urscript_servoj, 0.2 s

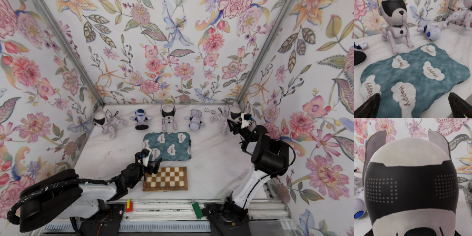R joints -29 120 54 59 -54 0, 484 -420 133, 91 41 -5, 40 -91 -10, 59. L joints -52 84 11 54 -23 -8, 257 77 94, 84 -45 -29, -47 -88 0, 96. Camera -52 -59 796, 64 0 -77, 0 -100 0
servoj([-0.5100, 2.0973, 0.9511, 1.0282, -0.9376, -0.0021]) # right
rq_move(100) # right
servoj([-0.9124, 1.4622, 0.1841, 0.9469, -0.3988, -0.1338]) # left
rq_move(1) # left

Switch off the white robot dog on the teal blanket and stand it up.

servoj([-0.5219, 2.1865, 0.9877, 1.1554, -0.9586, -0.0116]) # right
rq_move(206) # right
rq_move(0) # left
